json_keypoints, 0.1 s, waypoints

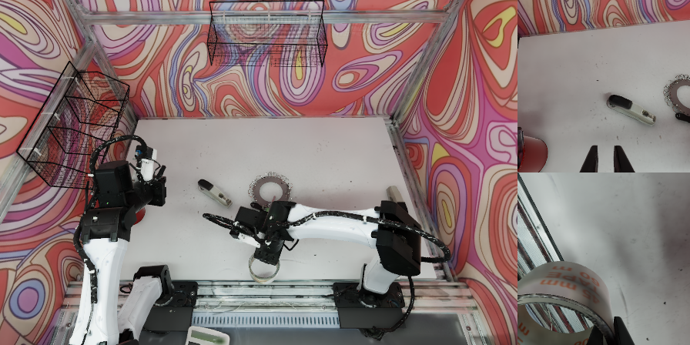R 100 -9 102, 4 9 -100, 94 -34 0, 8. L 244 287 274, 79 -14 -59, -17 -98 1, 12. Camera -184 -1 937, 56 2 -83, 1 -100 -2
{"right": {"points": [95.4, -19.8, 221.7, 86.8, -4.3, 102.2, 112.7, -13.6, 102.3]}, "left": {"points": [148.4, 304.1, 345.2, 240.8, 271.0, 274.3, 246.3, 302.5, 274.0]}}

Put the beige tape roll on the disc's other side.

{"right": {"points": [124.9, -58.5, 227.7, 123.0, -42.2, 108.4, 140.7, -51.6, 108.5]}, "left": {"points": [148.4, 303.7, 345.2, 240.7, 270.7, 274.3, 246.2, 301.4, 273.9]}}
